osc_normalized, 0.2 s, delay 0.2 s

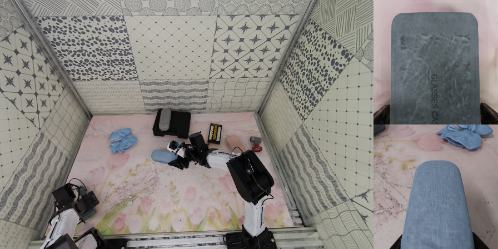R 365 17 86, 18 83 -52, 97 -23 -3, 61. L 176 431 17, 37 28 -88, 60 -80 0, 90. Camera -79 -31 898, 63 -3 -77, -4 -100 1

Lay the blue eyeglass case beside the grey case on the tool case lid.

[0.116, -0.023, 0.075, 0.002, -0.002, -0.238, 0.57, -0.003, 0.001, -0.001, 0.000, 0.000, 0.000, -0.98]
